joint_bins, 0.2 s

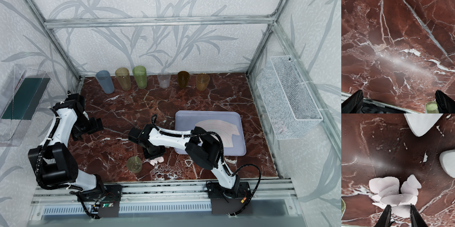R joints 64 121 92 -65 0 46, 168 38 38, -4 -7 -100, 30 -95 6, 26. L joints 11 87 69 -71 0 -15, 256 352 124, -1 0 -100, 43 -90 0, 94. Camera -132 -36 963, 51 0 -86, -2 -100 -1

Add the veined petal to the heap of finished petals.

129 127 123 133 128 126 42 128 128 128 128 128 128 255
